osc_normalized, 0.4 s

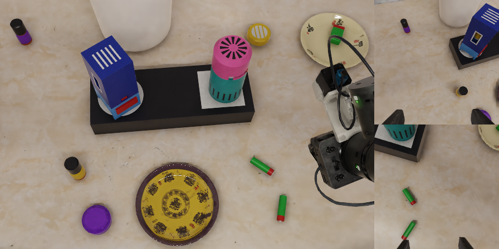R 221 -225 202, 50 10 -86, 35 -93 10, 46. L 199 281 274, 73 -15 -67, -20 -98 0, 62. Camera 3 -2 745, 41 -2 -91, -1 -100 2

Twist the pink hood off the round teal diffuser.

[0.075, 0.117, -0.303, -0.155, 0.283, 0.270, 0.21, 0.000, 0.000, 0.000, 0.000, 0.000, 0.000, -0.32]
